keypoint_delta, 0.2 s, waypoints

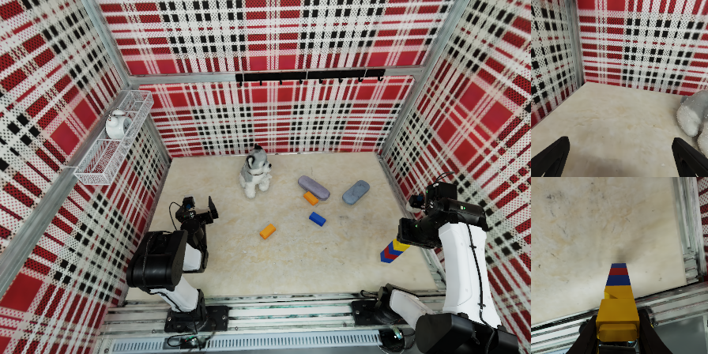R 423 674 312, 5 97 22, 97 1 -24, 31. L -277 733 497, -20 4 98, 98 -6 20, 95. Camera 881, -1 76 65, 100 2 0

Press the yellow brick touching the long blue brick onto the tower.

R533508493528502486467502500
